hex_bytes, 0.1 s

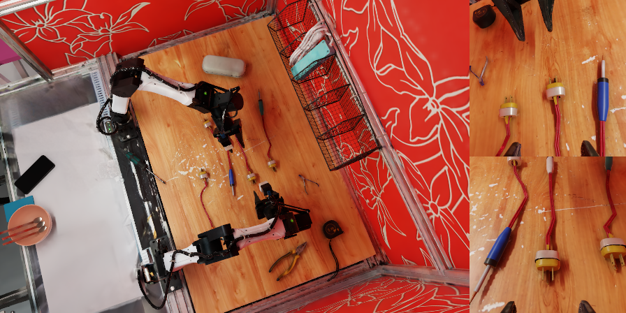R 104 1304 216, -33 51 80, 93 3 37, 45. L 13 1261 374, 42 58 -70, -90 33 -27, 43. Camera 1400, 1 97 26, 100 -1 0

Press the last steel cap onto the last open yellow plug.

done
